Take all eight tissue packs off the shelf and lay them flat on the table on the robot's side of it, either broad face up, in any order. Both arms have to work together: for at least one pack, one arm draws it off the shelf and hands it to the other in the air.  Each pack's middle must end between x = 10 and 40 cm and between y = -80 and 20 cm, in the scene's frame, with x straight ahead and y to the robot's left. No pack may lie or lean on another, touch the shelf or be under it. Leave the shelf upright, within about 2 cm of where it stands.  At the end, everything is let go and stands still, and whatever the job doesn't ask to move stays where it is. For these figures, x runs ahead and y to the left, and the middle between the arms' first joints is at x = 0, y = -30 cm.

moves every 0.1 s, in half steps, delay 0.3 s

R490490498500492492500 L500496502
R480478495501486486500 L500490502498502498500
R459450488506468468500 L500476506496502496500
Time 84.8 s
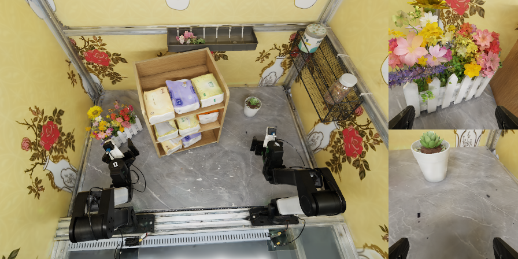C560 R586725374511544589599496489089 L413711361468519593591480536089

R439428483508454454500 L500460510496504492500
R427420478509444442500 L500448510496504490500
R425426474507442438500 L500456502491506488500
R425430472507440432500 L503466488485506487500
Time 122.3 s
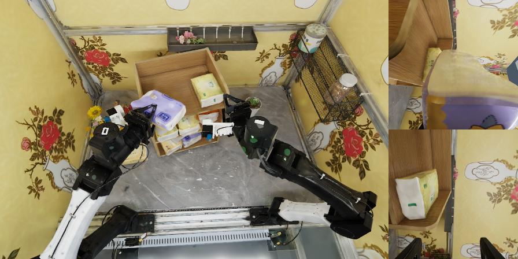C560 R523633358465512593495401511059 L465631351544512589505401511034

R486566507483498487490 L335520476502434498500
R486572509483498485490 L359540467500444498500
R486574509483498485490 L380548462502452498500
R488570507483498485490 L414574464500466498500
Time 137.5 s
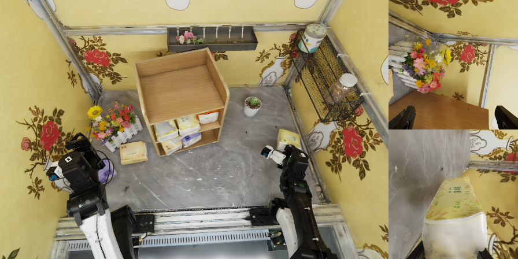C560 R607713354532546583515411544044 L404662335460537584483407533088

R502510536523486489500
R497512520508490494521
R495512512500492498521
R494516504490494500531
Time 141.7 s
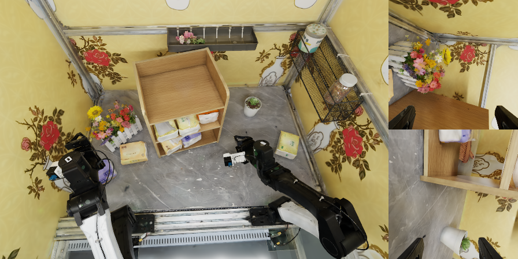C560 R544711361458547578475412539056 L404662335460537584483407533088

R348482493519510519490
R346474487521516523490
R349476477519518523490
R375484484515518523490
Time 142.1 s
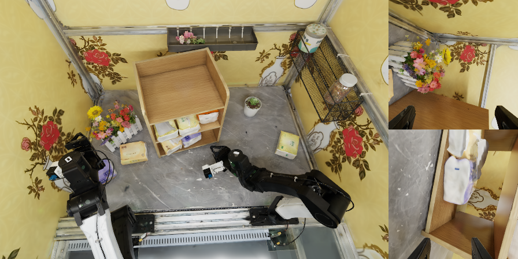C560 R517718354445545570468411532041 L404662335460537584483407533088

R400490499511520521490
R441488521507520518490
R466488530505516514490
R487484523503512512490
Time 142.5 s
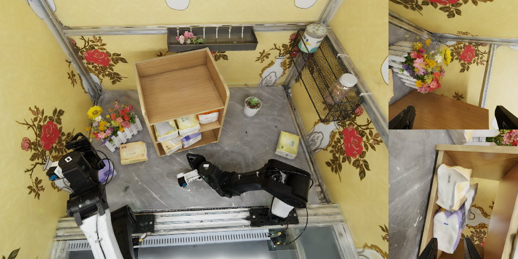C560 R491720347443538572471408526026 L404662335460537584483407533088

R495486516504510510492
R500486510504508510493
R500488510502506508495
R500488510502506508495
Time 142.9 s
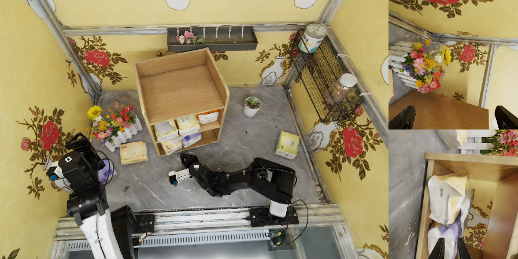C560 R485720349445536575474407525013 L404662335460537584483407533088

R500490508502506508500
R498490506502506508500
R500492506502504506500
R500494504
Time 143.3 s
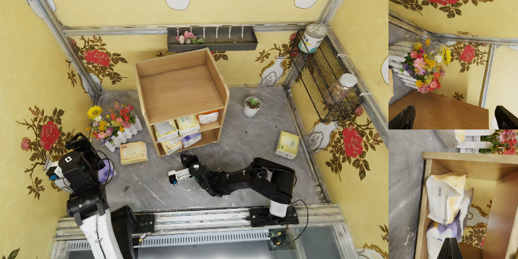C560 R485720350445535576476406525000 L404662335460537584483407533088

R500496502500500502505
hold
hold
hold
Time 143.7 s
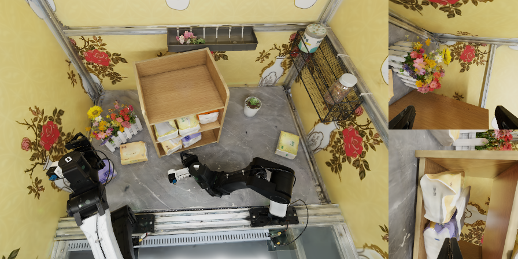C560 R485719350446532578479405525000 L404662335460537584483407533088

R492500510500500500500
R485500519
R468500542502502500500
R459502560504502500500
R453508570
R453510570504498496500
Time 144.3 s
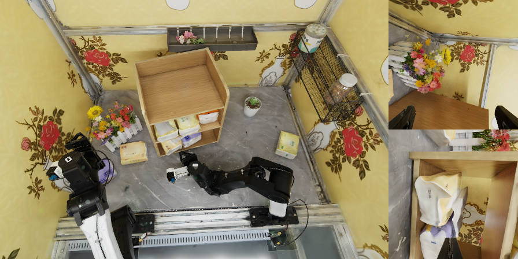C560 R483718352446531578481405525000 L404662335460537584483407533088

R455514560504496496500
R457520552502494494500
R470538533498494492500
R481552519494494490500
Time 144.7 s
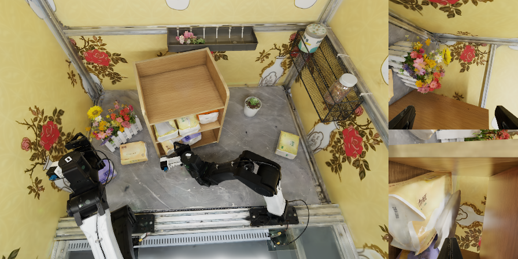C560 R476717365449527581485404523000 L404662335460537584483407533088

R492570506491494488500
R496582500489494485500
R502576494489494487500
R507566488489496489500
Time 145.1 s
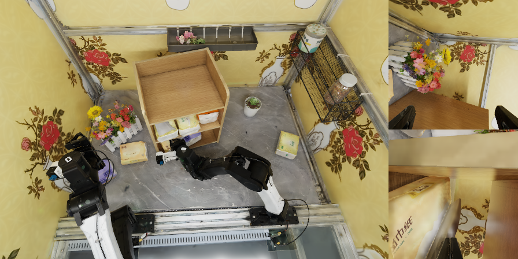C560 R471719371448526582486404522000 L404662335460537584483407533088

R517562475487496487500
R528566461485496485500
R539566448483496483500
R547566440483496479500
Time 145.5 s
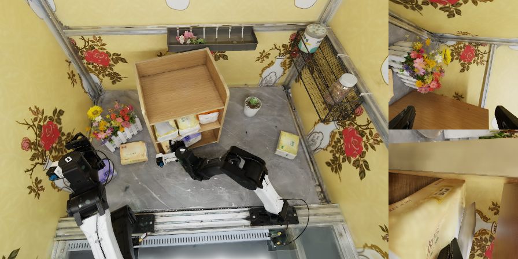C560 R470726372448529581484404524000 L404662335460537584483407533088

R551562432481496475500
R551560430481496475500
R547542440485496477500
R540522452491498480500
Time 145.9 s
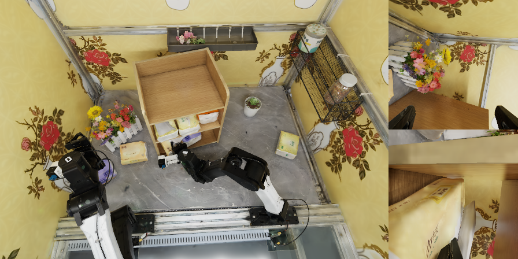C560 R473726368447528580486404525000 L404662335460537584483407533088

R536494460497498484500
R532470466503498488500
R538462454502498492514
R545460442504498494506
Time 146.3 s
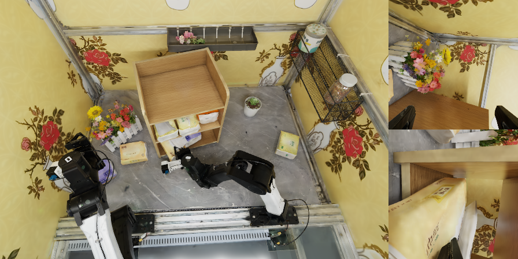C560 R477726362447532579484405527000 L404662335460537584483407533088

R547490438504500494526
R543518444502500494521
R532548464504502496540
R523558479504502500540
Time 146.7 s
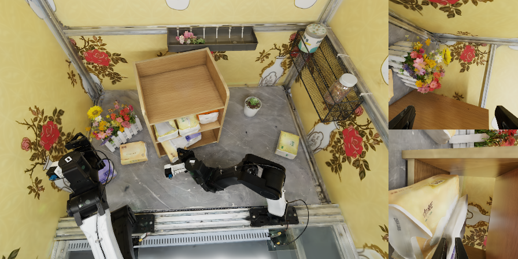C560 R481721356447531579483405526008 L404662335460537584483407533088

R514552491504502502540
R512542491504500502528
R506514492504500502515
R504500492504500504505
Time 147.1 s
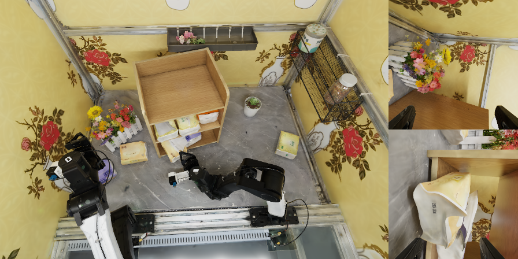C560 R486727349448532579480405525067 L404662335460537584483407533088

R504500492
R506506492
R506510492
R508512490500498494500
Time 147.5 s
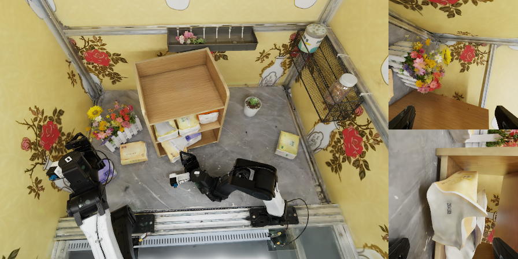C560 R486730349448530580482405524088 L404662335460537584483407533088

R508512492500498494500
R506510494
R502506498
hold
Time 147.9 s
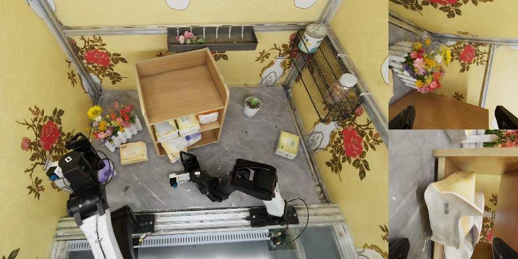C560 R486729349447529580483404523088 L404662335460537584483407533088

hold
hold
hold
R496502504
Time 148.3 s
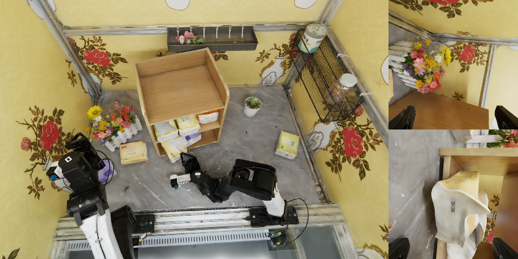C560 R487730348447530580481405523088 L404662335460537584483407533088

R492504510
R479508523
R468506536
R456498546
R459500554
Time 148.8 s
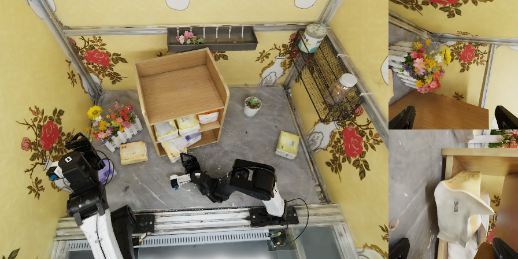C560 R487732348448530580480405523088 L404662335460537584483407533088

R463500552500498500500
R464504546
R474504531500496498495
R483504517498496498495
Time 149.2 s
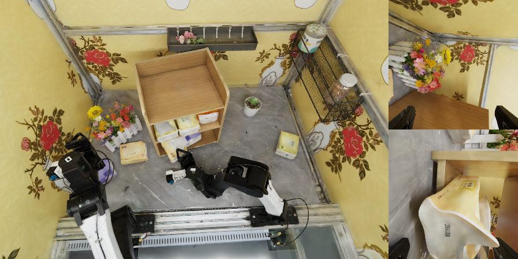C560 R481731355448528581483404522088 L404662335460537584483407533088

R494500506498496498490
R498494500498498498490
R502492496498498498490
R504488494498498498490
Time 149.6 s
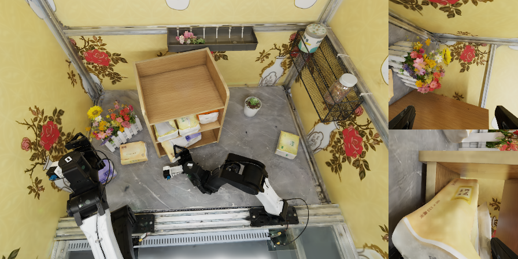C560 R478731359448527581483404521082 L404662335460537584483407533088

R506482494498498500490
R502474494500498502490
R498466496500498504490
R496466498500498504490
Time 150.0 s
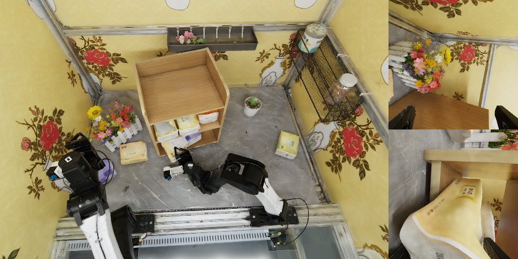C560 R479733359448528581482404522067 L404662335460537584483407533088

R496470498500498502490
R494472498500498504490
R494472500502498504490
R494470500502498504490
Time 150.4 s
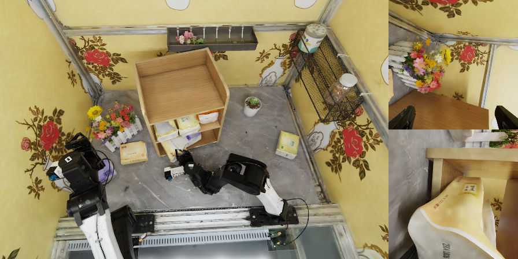C560 R479732358448529580481404522053 L404662335460537584483407533088

R494470500502498506490
R494470500502498506490
R492476500502498506495
R494488500500498504495
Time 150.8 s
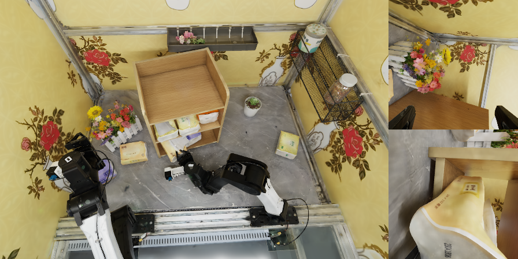C560 R480732358448530580480405522046 L404662335460537584483407533088

R496498500500500502495
R498500500500500500505
hold
hold
